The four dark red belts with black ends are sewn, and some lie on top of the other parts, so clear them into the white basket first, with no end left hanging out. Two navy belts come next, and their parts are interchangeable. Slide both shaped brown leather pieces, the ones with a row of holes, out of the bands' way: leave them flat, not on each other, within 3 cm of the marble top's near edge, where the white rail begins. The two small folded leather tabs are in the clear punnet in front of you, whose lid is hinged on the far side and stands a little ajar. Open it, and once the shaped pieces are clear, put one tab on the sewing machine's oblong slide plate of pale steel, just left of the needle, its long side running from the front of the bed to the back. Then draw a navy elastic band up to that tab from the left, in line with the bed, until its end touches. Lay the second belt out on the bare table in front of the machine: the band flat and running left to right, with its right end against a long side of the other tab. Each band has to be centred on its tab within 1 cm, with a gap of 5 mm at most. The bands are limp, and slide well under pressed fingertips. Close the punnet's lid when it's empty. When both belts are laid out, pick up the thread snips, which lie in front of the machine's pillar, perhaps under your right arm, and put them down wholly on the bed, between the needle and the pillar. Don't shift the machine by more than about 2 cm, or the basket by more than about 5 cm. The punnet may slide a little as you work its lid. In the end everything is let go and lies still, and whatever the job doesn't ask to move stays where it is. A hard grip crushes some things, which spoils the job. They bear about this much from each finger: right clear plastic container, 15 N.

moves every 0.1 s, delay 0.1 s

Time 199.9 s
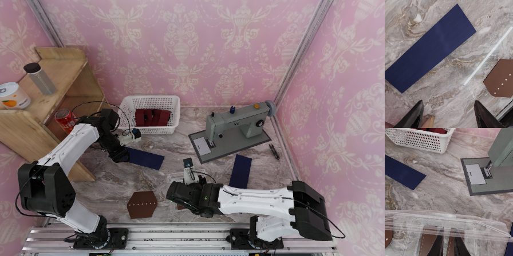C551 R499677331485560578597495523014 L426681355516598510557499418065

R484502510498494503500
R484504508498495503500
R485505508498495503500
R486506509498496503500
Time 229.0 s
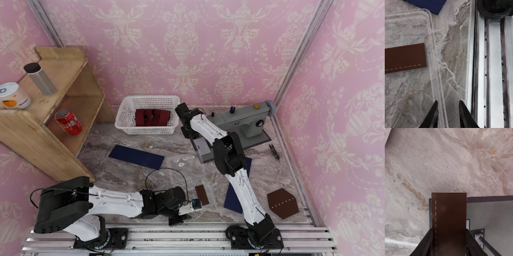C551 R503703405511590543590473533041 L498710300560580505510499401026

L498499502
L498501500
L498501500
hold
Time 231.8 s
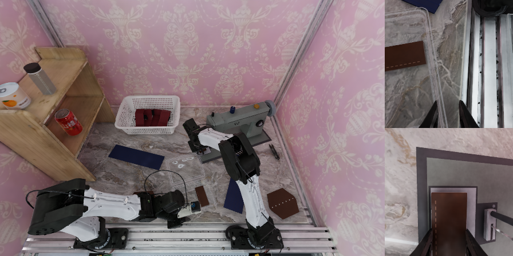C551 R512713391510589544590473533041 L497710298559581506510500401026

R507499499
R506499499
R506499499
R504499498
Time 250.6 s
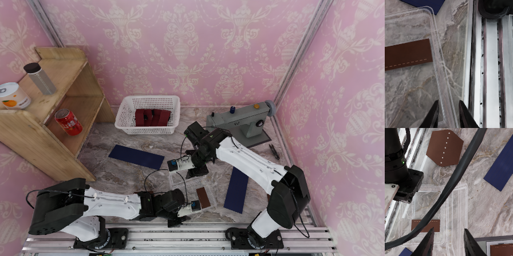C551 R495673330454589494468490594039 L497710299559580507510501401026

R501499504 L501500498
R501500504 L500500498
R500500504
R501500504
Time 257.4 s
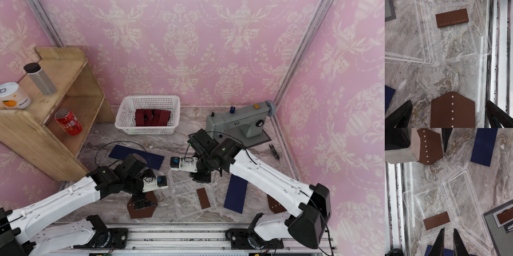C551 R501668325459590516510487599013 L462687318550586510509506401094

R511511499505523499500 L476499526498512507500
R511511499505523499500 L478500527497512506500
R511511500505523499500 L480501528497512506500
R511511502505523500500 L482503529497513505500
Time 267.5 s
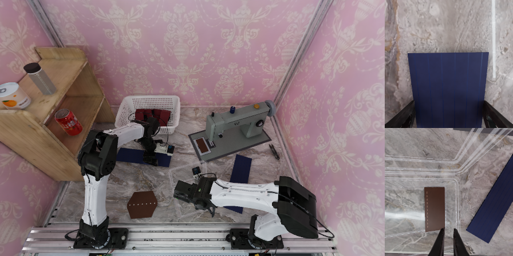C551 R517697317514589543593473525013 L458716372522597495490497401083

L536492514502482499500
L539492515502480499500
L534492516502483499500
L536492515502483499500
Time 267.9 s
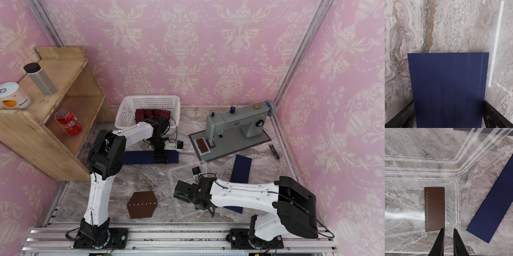C551 R517697317514589543593473525013 L470716375522598499506498400083

L533493513501483499500
L532493514502483499500
L523493509501487499500
L519494508501489499500
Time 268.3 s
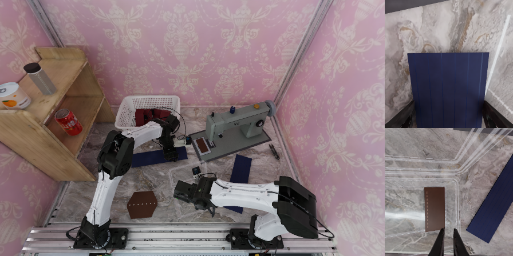C551 R517697317514589543593473525013 L479716378521598503520498402083

L517494508501490499500
L518495508501491499500
L517495507501493499500
L515496505501494499500
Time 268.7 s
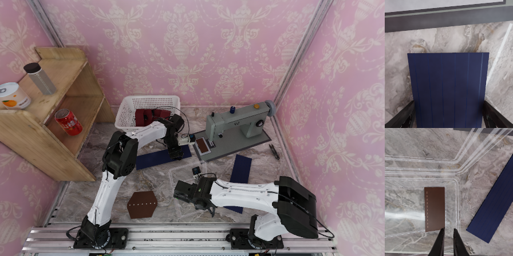C551 R517697317514589543593473525013 L483716380521598504528498404083

L514496505501495499500
L513496504501495499500
L514497504501495499500
L513497503501496499500
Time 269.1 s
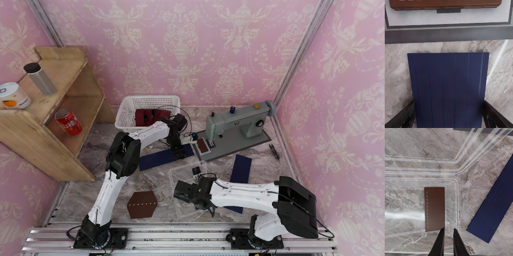C551 R517697317514589543593473525013 L486716381521598506533499406083

L510497502501497499500
L508497501
L506497501
L506497501
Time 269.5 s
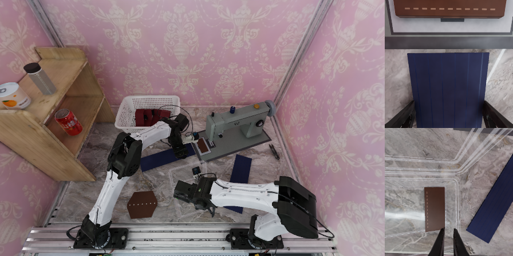C551 R517697317514589543593473525013 L487717381520598507535499406083

L505497501
L505497501
L505497500
L505497500
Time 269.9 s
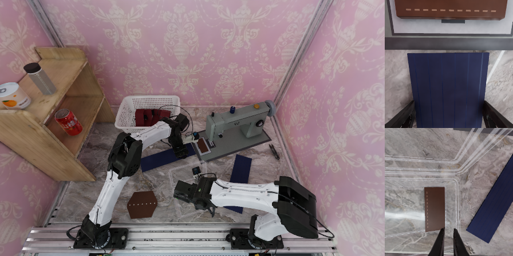C551 R517697317514589543593473525013 L487717382520598507536499407083

L504497500
L503497501
L502497501
L501497501
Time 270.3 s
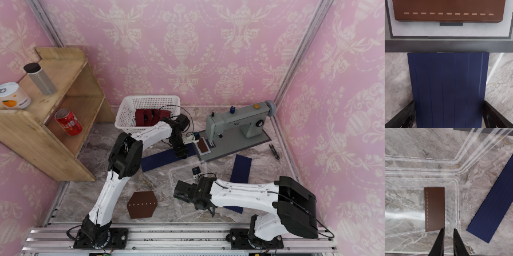C551 R517697317514589543593473525013 L488717381520598507535499407083

L501497501
L501497500
L501497500
L501497500
L501497500
L501497500
L501498500
L500498501
L500498501
L500498500
L500498501
L500498501
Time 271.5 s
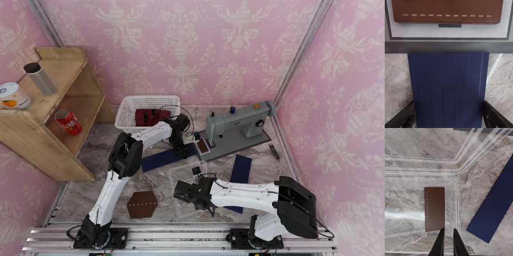C551 R517697317514589543593473525013 L488716381521598506535499406083

L504498502
L508498504
L511499506
L510501506
L505503504
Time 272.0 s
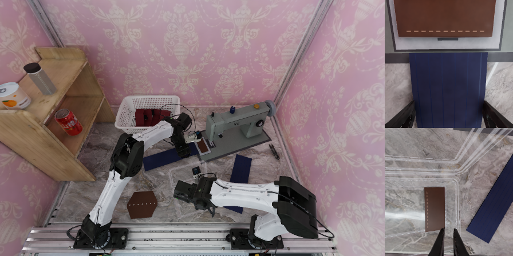C551 R517697317514589543593473525013 L493715383523597507534499406083

L502503503
L501503503500498503500
L502503504
L502503504
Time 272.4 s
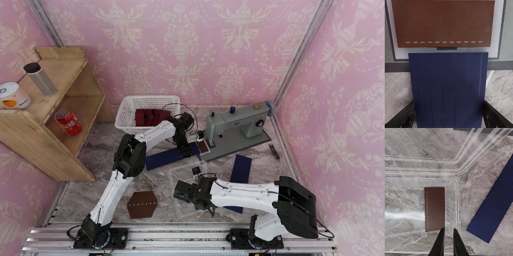C551 R517697317514589543593473525013 L494715383523597506534498406083

L501503503
L499503503
L499502504
L499502505
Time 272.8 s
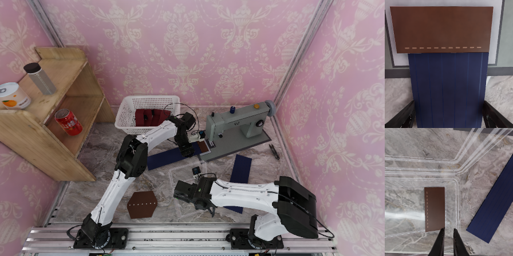C551 R517697317514589543593473525013 L495716383522597506534498406083

L498503505
L497503504
L497503503
L497503503
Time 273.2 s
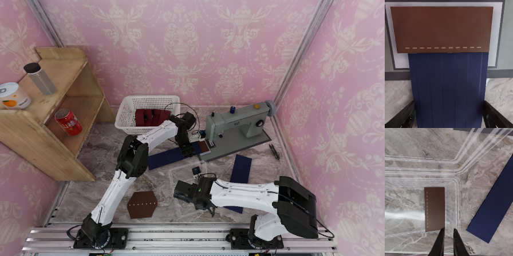C551 R517697317514589543593473525013 L496716383522597506534498406083

L497503503
L497502504
L497501503
L497500503
L498500501
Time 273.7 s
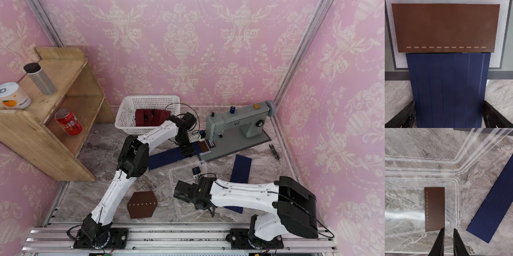C551 R517697317514589543593473525013 L496716384520598507535499406083

hold
hold
hold
hold
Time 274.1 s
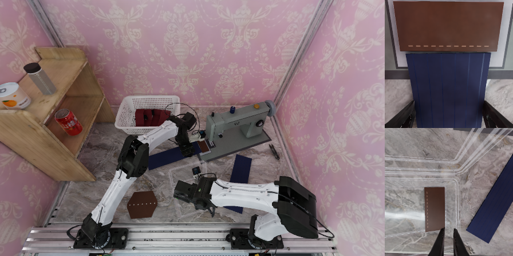C551 R517697317514589543593473525013 L495716384520598507535500406083

L499500500500500499514
L499500500500500499513
L500500500500500499509
hold
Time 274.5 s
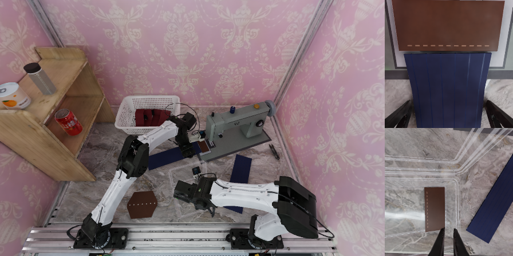C551 R517697317514589543593473525013 L495717384520598507535500406094

hold
hold
R498509500 L500484498
R496518500 L499469497501499498500
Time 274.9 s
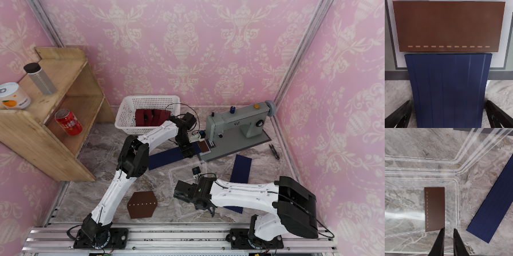C551 R517697317514589543593473525013 L495717384520598507535500406094

R497520499 L499464497502498498500
R499524499 L493455490503496497500
R500524501 L488449483503494496500
R500525503 L483447478504493495500
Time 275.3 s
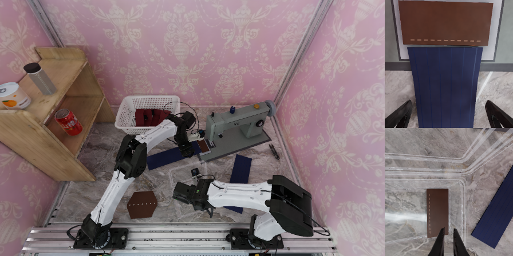C551 R516702318514589543593473525013 L492711380519598506538498407094

R501520501 L491456488505494495500
R501517501 L488464489505494495500
R500515501 L483471488504493495500
R502517501 L473474479502492496500
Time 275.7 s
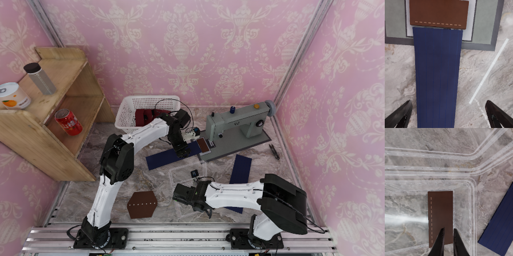C551 R515706319513589543594475524013 L487702373521597509543499410094

R503514501 L480473489503493495500
R504513500 L479470494505492493500
R503512500 L476473494506492492500
R505514500 L467478486505491493500
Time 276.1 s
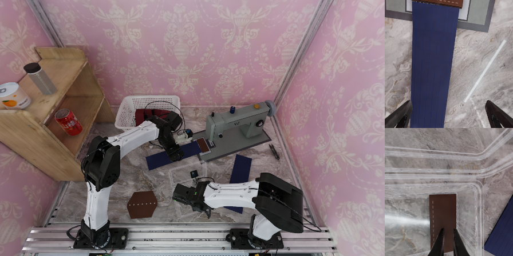C551 R514709319513589544594475524013 L476697365523597510550497414094

R505512499 L476479493505493494500
R505511499 L480477494507493493500
R505511499 L479478491507493493500
R505512499 L473481483506493493500
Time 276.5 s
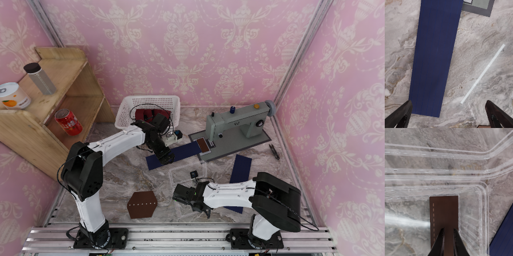C551 R514711320513589544594475524013 L469694360525596514555498417094

R506511498 L478479489506493494500
R506509498 L485481492506494494500
R506508498 L490485493506495495500
R506507498 L490490491505495496500
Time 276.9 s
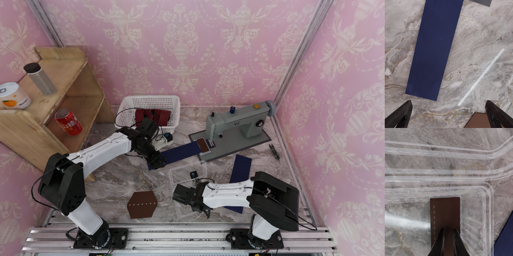C551 R514712320512589544594475524013 L461691355528594519560498420094

R507507497 L491489493505495496500
R507507497 L493488497505495496500
R506506498 L494488499505496497500
R503503499 L495489499504496497500
